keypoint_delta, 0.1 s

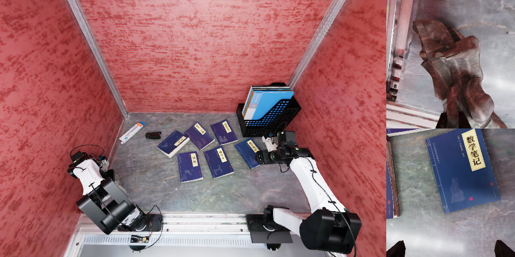R 374 717 394, -7 89 45, 99 1 15, 80. L -407 778 273, -2 100 7, 95 0 30, 9. Camera 883, 1 78 63, 100 -1 0

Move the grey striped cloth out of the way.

R500500500504500501496499500 L496541479490500501507501503
